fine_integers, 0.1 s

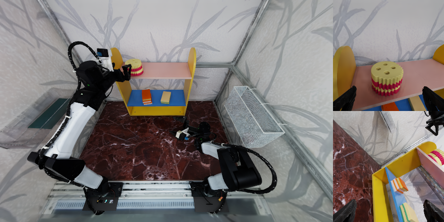R 313 -100 224, 34 94 5, 50 -22 84, 95. L 491 176 516, 97 -26 3, -26 -96 6, 95. Camera -50 -59 799, 64 0 -77, 0 -100 0
31304,-10038,22353,-9137,-18405,-21445,9512,49091,17608,51650,20277,-2072,20817,9508

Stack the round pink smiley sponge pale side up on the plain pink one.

31313,-10037,22380,-9132,-18403,-21452,9618,49483,17614,50034,20866,-2095,20277,9620
